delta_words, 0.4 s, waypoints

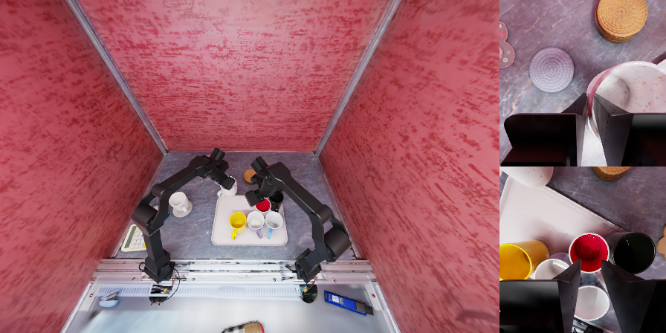R 72 632 330, -8 99 14, 88 0 47, 25. L -145 682 459, 20 93 30, 82 0 -57, 5. Camera 795, 1 77 64, 100 -1 0

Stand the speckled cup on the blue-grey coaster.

R left 92 down 5 near 71 tipnear 3 ccw 6 tipright 2 open 1 L left 59 down 1 away 85 tipaway 1 ccw 12 tipright 1 close 5
